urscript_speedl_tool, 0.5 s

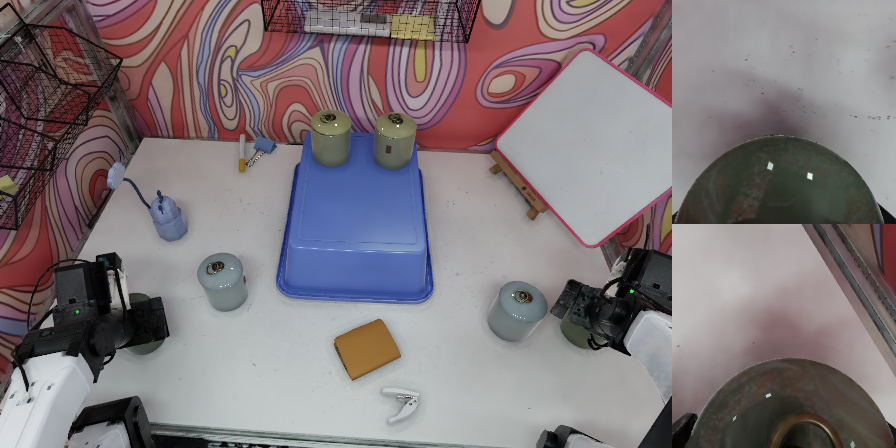R 452 676 358, 29 82 49, 86 1 -52, 93. L -344 676 344, -13 82 56, 97 0 23, 80. Camera 736, 0 77 64, 100 0 0

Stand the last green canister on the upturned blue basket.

speedl(in_tool([0.000, -0.001, 0.000, -0.01, 0.00, -0.01]), a=5) # right
rq_move(75) # right
speedl(in_tool([0.000, 0.001, 0.000, 0.01, 0.00, 0.00]), a=5) # left
rq_move(75) # left
